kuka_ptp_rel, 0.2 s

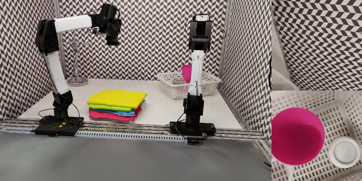R joints -10 106 112 -63 -6 -9, 460 -368 264, 54 0 -84, 1 -100 1, 32. L joints -42 80 86 -30 -27 -103, 366 87 377, 90 -19 -38, 38 -6 92, 90. Camera -955 -148 541, 93 10 -34, 10 -99 0

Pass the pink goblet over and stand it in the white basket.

R: PTP_REL {A1 0.11, A2 0.40, A3 0.75, A4 -0.60, A5 0.22, A6 0.06}
R: GRIP(31.5)
L: GRIP(90.2)
